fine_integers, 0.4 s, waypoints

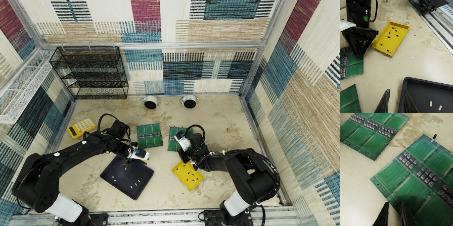R 321 -123 31, 57 47 -68, 63 -78 -1, 18. L 225 47 118, -16 -76 -63, -92 34 -18, 19. Camera -127 -61 884, 63 -1 -77, -3 -100 -1
32133,-12336,3138,-24989,-8762,-10882,1797,22484,4732,11817,12836,-20209,8189,1891

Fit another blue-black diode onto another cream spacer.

31410,-12565,7611,-24920,-9635,-10978,1830,20690,6900,10319,13543,-23252,6155,1824
